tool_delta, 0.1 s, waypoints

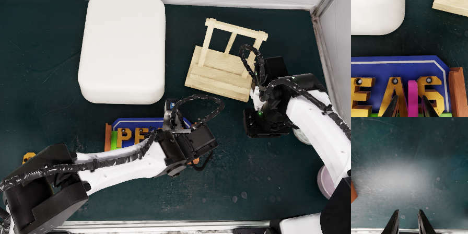R 261 754 275, 0 100 0, 100 0 4, 26. L 40 808 278, -1 82 57, 100 1 1, 32. Camera 860, 6 92 38, 100 -7 0

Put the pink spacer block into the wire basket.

R501499501500499500499 L502503500499501499499
